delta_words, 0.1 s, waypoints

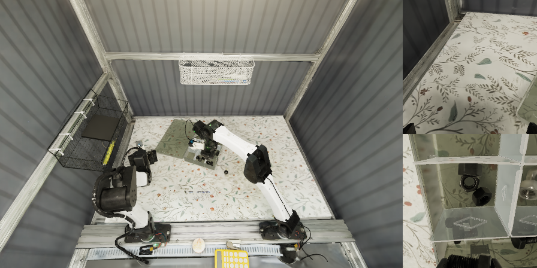R 43 791 490, -1 100 4, 35 -3 93, 35. L -332 797 512, -35 42 84, 93 9 34, 94. Camera 877, 0 77 64, 100 0 0

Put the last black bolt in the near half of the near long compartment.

R right 3 down 10 near 5 tipnear 2 ccw 1 close 35 L right 0
